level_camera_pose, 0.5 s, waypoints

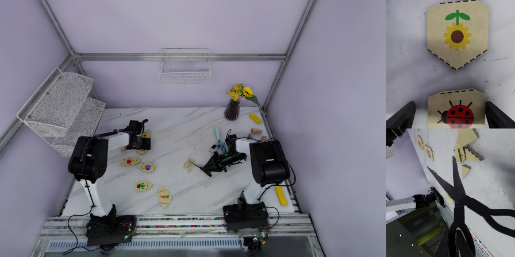R 68 815 388, -86 46 -22, 50 85 -16, 8. L -304 889 567, -3 92 39, 100 2 2, 84. Camera 904, 0 79 62, 100 0 0
R517704347414546478550585484008 L424722392497592539600502502084

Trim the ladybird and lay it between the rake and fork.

R517704347414546478550585484000 L424709391500592539600501495080
